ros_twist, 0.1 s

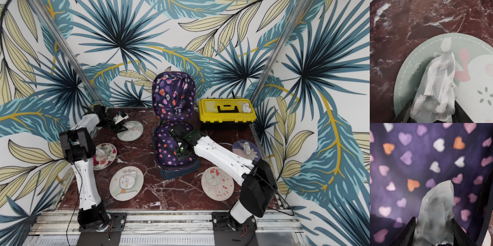R 287 -72 137, 29 8 -95, 39 -92 4, 45. L 543 345 20, 35 -53 -77, -84 -54 -1, 47. Camera -38 -61 799, 62 -2 -78, -1 -100 1

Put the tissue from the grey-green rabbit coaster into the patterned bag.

right_twist: {linear: {x: 0.004, y: 0.007, z: -0.006}, angular: {x: -0.04, y: -0.01, z: 0.02}}
right_gripper: {position: 0.034}
left_twist: {linear: {x: 0.004, y: -0.001, z: 0.071}, angular: {x: 0.00, y: -0.01, z: 0.04}}
left_gripper: {position: 0.038}
